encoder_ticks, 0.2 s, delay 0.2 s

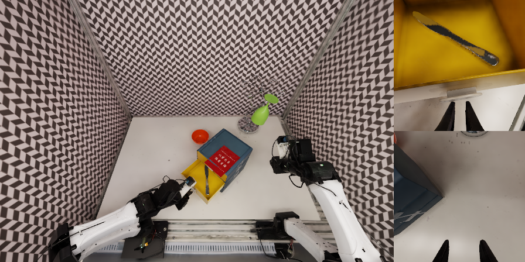R joints 5 53 60 -62 -1 0, 235 -284 231, 56 6 -83, 9 -100 -1, 30. L joints -56 39 19 -21 -2 0, 144 104 107, 44 -61 -66, -81 -59 0, 11. Camera -113 55 889, 63 2 -78, 1 -100 -2
2106,2648,2731,1339,2042,2050,30,1411,2487,2261,1807,2025,2044,11

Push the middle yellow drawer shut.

2109,2649,2733,1337,2045,2052,30,1436,2634,2184,2217,2035,2056,11
